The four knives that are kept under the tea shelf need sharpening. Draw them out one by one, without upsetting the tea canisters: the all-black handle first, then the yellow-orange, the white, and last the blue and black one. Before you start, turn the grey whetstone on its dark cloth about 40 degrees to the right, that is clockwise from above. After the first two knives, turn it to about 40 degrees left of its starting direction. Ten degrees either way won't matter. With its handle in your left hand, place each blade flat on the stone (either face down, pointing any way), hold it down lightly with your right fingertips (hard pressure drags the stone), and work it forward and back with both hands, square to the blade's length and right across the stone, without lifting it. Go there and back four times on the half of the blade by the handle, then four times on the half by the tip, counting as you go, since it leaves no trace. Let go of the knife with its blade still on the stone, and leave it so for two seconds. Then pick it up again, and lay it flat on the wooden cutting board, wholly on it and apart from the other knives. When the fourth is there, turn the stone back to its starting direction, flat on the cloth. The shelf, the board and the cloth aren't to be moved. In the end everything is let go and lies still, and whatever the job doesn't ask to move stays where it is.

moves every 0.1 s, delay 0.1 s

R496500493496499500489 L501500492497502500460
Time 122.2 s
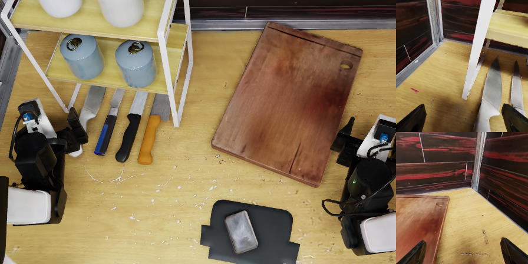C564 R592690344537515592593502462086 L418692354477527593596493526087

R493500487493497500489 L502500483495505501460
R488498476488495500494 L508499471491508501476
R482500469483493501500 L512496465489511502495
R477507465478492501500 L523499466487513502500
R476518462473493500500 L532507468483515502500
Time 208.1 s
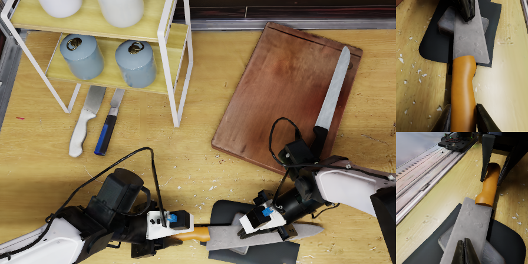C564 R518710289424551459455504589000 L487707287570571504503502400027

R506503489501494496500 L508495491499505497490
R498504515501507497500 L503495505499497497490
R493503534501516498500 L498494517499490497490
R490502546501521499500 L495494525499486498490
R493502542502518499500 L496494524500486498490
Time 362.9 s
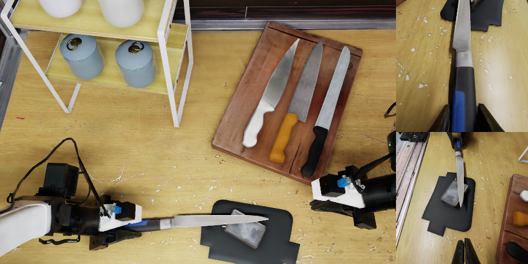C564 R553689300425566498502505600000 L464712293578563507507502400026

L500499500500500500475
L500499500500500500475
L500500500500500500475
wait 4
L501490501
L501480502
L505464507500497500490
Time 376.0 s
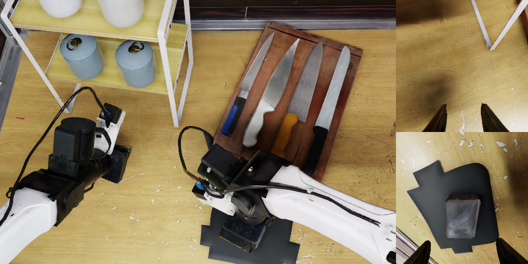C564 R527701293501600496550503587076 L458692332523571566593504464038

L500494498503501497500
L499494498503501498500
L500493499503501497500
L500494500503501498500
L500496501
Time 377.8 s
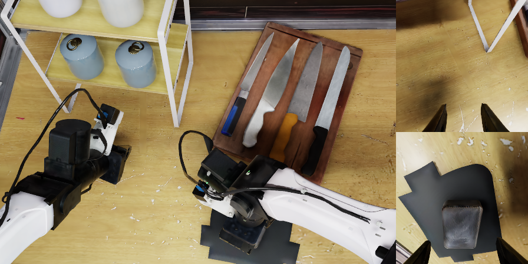C564 R526706294501600496551503586076 L458691332525569568593503462038

R500517497500502500500
R501517497
R500516497499502499500
R500515498
R500515498499502499500
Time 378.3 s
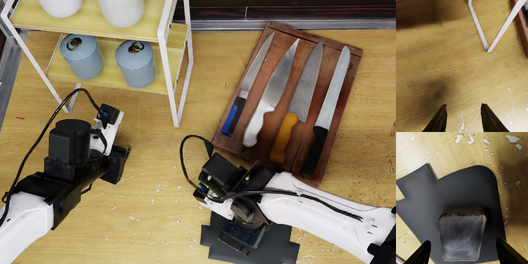C564 R526710294500600497552503585076 L458691332525569568593503462038

R501513497
R502510496
R502507496
R502506496
R503506496
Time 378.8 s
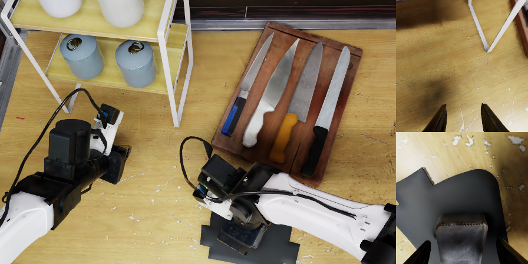C564 R526712294500600497553503585076 L458691332525569568593503462038

R503506496
R503506496
R502504497
R500502498
hold
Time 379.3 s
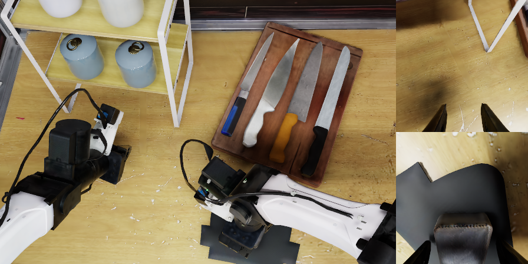C564 R527713293501600496554503584076 L458691332525569568593503462038

hold
hold
hold
hold
R500500500500500500460
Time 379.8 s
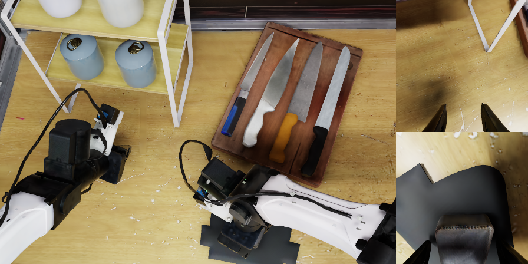C564 R526713293501600496554503584076 L458691332525569568593503462038

R500500500500500500460
R500500500500500500460
R500500500500500500460
R500500500500500500460
R500500500500500500460
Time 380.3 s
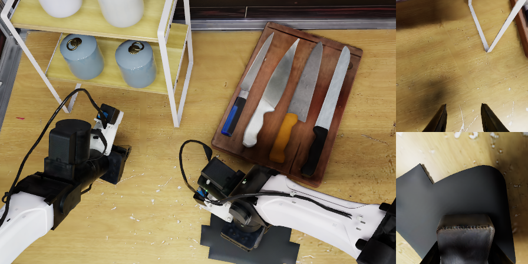C564 R526713293501600496554503584050 L458691332525569568593503462038

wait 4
R500496500
R500492500
R500491500
R500489500
R500489500500507500490
R500489500500514500490
R499489501500527501490
R498489502501536501490
R498490502501543501490
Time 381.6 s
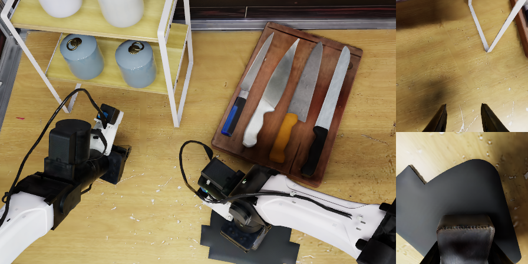C564 R527713292501600495566503575050 L458691332525569568593503462038

R497490503501547501490
R497490503501543502490
R497490503502537502490
R494491501502525502490
R492491499501515502490
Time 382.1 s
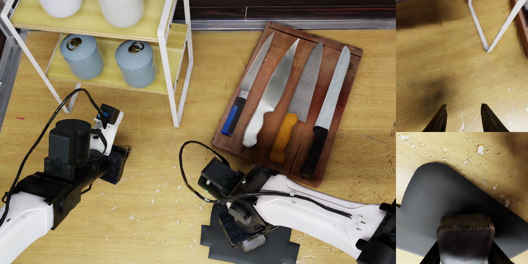C564 R525713290500600495594501533050 L458691332525569568593503462038

R490492497501508502490
R491492499502505502490
R492495501502503502490
R494498503501502502490
R495500504
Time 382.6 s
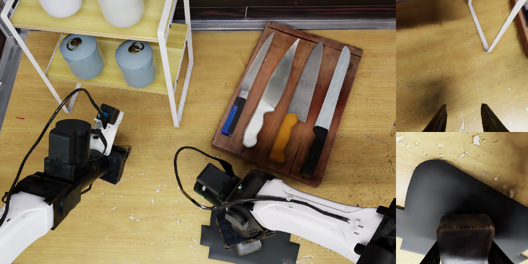C564 R523713288500600495596501527050 L458691332525569568593503462038

R495500504
R496500503
R497500503
R497500502
R498500502
R498500502
R498500502
R498500502
R498499502
R499499501
R499500501
hold
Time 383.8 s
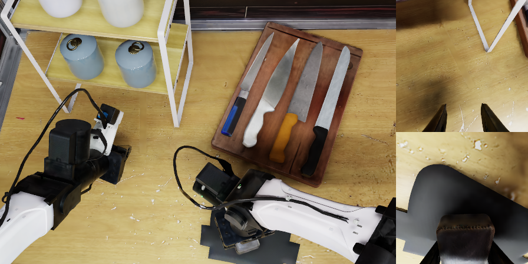C564 R523713288499600496596502526050 L458691332525569568593503462038

R500499501500500500527
R500499501501500500527
R500499500501500500523
R499498501
R500498500
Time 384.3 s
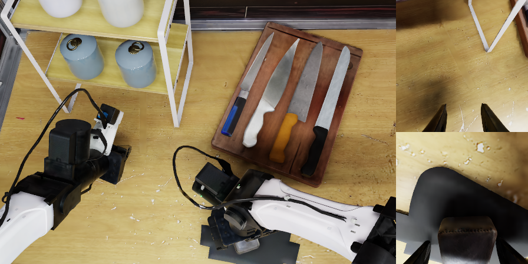C564 R522714288498600496597502526075 L458691332525569568593503462038

R501498500
R501498500
R501498500
R501489500
R501480500
R503462500
R505447501
R515442500
R526445497
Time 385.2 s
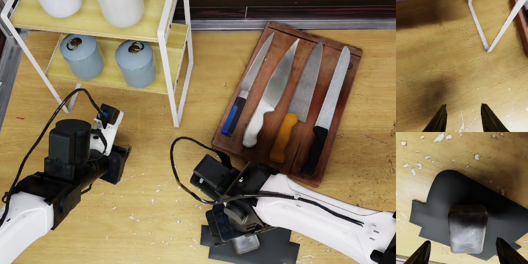C564 R521703290496600498596504526075 L458691332525569568593503462038

R531465494497499496500
R528483494497498495500
R522495494497497496500
R517498495498497497500
R516499496498497498500
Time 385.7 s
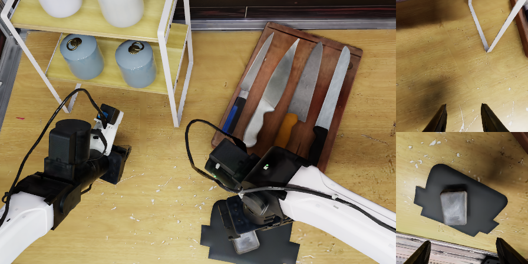C564 R527692289497600497597504524075 L458691332525569568593503462038

R516499496499497498500
R513499497499497498500
R510500496499497499500
R508500497
R507500497
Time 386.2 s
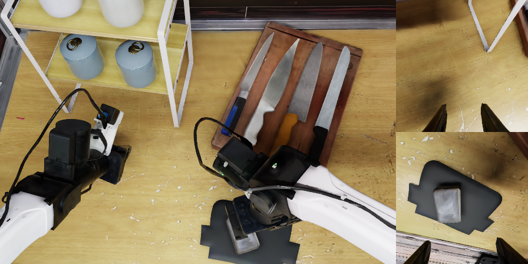C564 R530692289497600497597503525075 L458691332525569568593503462038

R506499497
R505499497
R505499497
R503500498
R502501499
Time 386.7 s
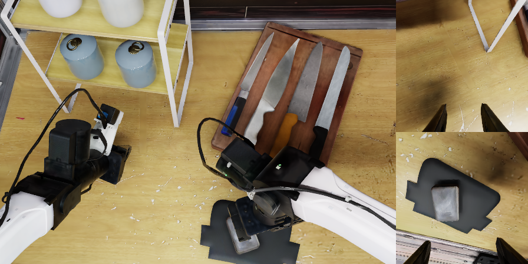C564 R531691289497600497596503526075 L458691332525569568593503462038

hold
hold
hold
hold
hold
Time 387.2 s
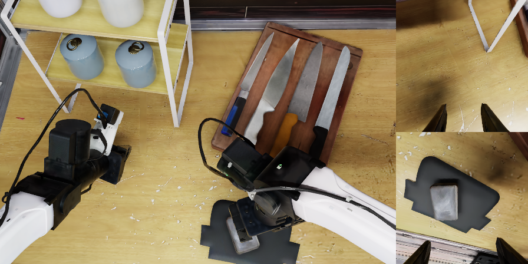C564 R532691288498600497596503527075 L458691332525569568593503462038

hold
hold
hold
hold
hold
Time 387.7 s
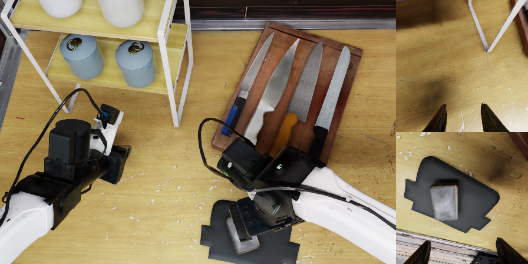C564 R532691288498600497596503527075 L458691332525569568593503462038

hold
hold
hold
hold
